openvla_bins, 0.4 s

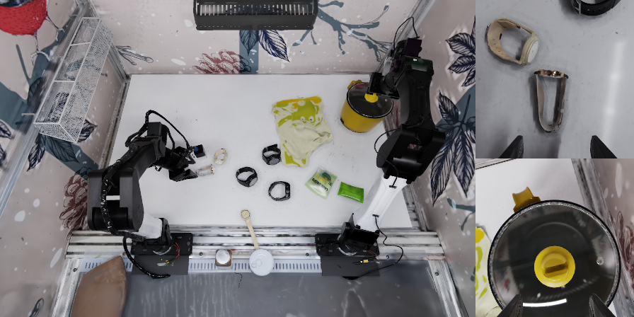R 494 -236 946, 15 -1 99, 96 24 -14, 55. L -161 39 964, 56 28 78, 21 86 -46, 54. Camera 931, -1 -46 -89

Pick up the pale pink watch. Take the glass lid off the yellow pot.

129 125 137 129 128 128 151 129 129 137 128 128 128 147
